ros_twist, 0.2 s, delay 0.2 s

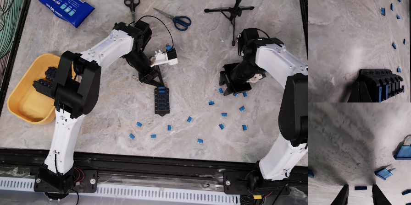R 318 -227 15, -9 26 -96, -96 -29 1, 34. L 332 -2 19, -41 -59 -70, -81 -12 58, 0. Camera -2 -5 845, 31 3 -95, 1 -100 -3

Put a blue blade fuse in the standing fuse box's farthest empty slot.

right_twist: {linear: {x: 0.000, y: 0.000, z: 0.000}, angular: {x: 0.00, y: 0.00, z: 0.04}}
right_gripper: {position: 0.004}
left_twist: {linear: {x: 0.000, y: 0.005, z: -0.005}, angular: {x: 0.02, y: 0.00, z: 0.00}}
left_gripper: {position: 0.000}
